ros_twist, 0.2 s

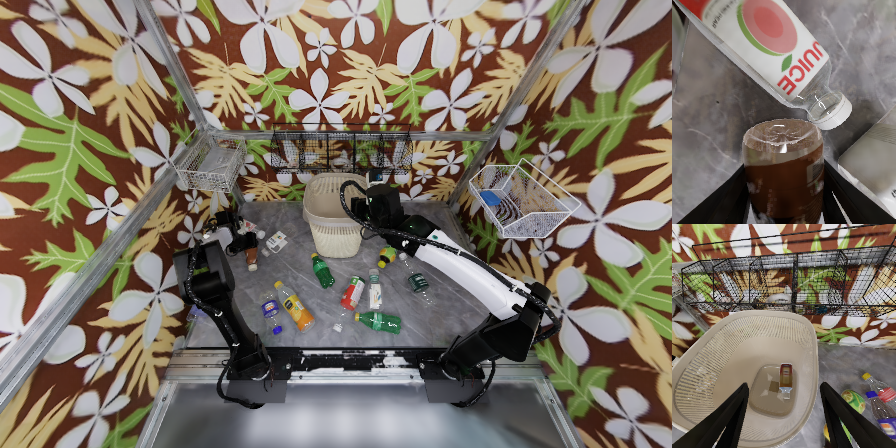R 419 -29 339, 90 19 -39, 17 -98 -9, 73. L 447 447 31, 42 -4 -91, 23 -96 15, 60. Camera -48 64 797, 63 0 -78, 0 -100 0

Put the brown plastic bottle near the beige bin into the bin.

right_twist: {linear: {x: -0.109, y: -0.026, z: -0.003}, angular: {x: 0.01, y: 0.30, z: -0.01}}
right_gripper: {position: 0.080}
left_twist: {linear: {x: -0.024, y: -0.043, z: 0.096}, angular: {x: 0.13, y: -0.06, z: -0.05}}
left_gripper: {position: 0.019}
